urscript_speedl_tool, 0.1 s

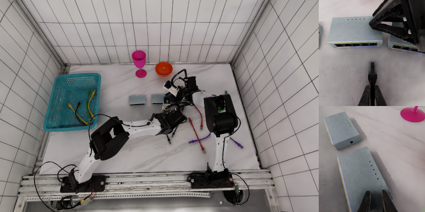R 55 878 546, -74 59 32, 39 -1 92, 15. L 43 880 428, -1 70 71, 100 3 -1, 6. Camera 915, 1 88 48, 100 -1 0

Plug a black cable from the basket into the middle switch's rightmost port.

speedl(in_tool([0.000, 0.000, 0.000, 0.00, 0.00, 0.00]), a=5) # right
rq_move(212) # right
speedl(in_tool([0.016, -0.008, 0.057, 0.06, 0.00, -0.06]), a=5) # left
rq_move(255) # left
